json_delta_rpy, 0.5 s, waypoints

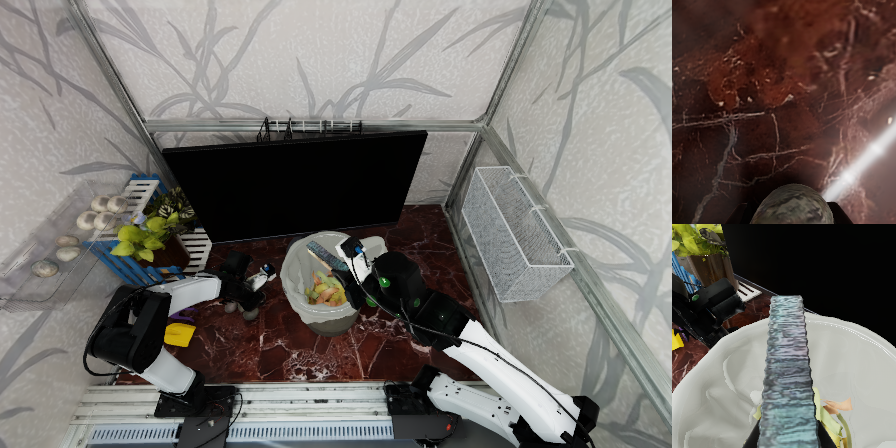R 211 -78 337, 63 67 -39, 73 -69 0, 23. L 296 190 20, 24 -26 -93, -72 -69 0, 40. Camera -122 -65 894, 65 -1 -76, -1 -100 0

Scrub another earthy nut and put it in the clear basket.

{"right": {"position": {"x": -0.1, "y": -0.1, "z": -0.1}, "grip": 0.00}, "left": {"position": {"x": -19.5, "y": 6.2, "z": 43.1}, "rotation": {"roll": -3.2, "pitch": 0.3, "yaw": -1.1}, "grip": 0.00}}
